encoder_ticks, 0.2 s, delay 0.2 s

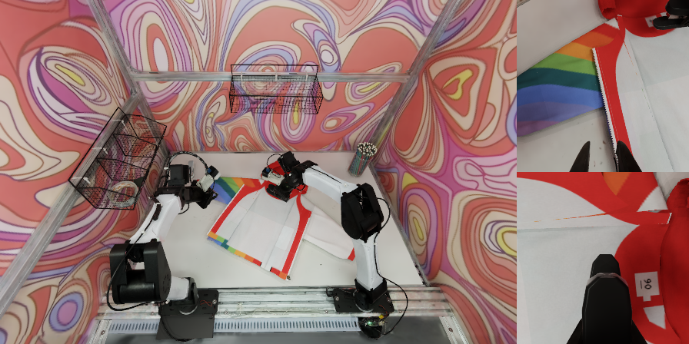R joints 30 123 99 -46 -11 -26, 414 -29 81, 20 33 -92, 84 -54 0, 26. L joints 2 81 59 -34 30 36, 355 238 167, 51 -47 -72, -67 -74 1, 20. Camera -126 66 878, 64 -1 -77, -1 -100 0
2393,3452,3179,1529,1922,1753,26,2071,2974,2715,1665,2388,2459,20

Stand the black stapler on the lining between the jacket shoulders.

2400,3470,3175,1561,1905,1744,16,2071,2974,2715,1665,2388,2459,20
